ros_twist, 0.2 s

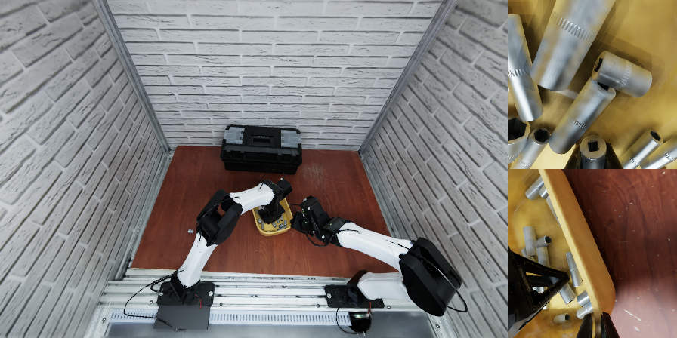R 263 -107 71, 47 37 -80, -17 -85 -49, 7. L 292 -20 19, -4 -10 -99, 52 -85 7, 16. Camera -113 66 891, 63 0 -78, 1 -100 1

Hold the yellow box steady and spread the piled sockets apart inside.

right_twist: {linear: {x: 0.000, y: 0.000, z: 0.000}, angular: {x: 0.00, y: 0.00, z: 0.00}}
right_gripper: {position: 0.003}
left_twist: {linear: {x: 0.001, y: 0.001, z: 0.007}, angular: {x: 0.01, y: -0.01, z: 0.00}}
left_gripper: {position: 0.010}
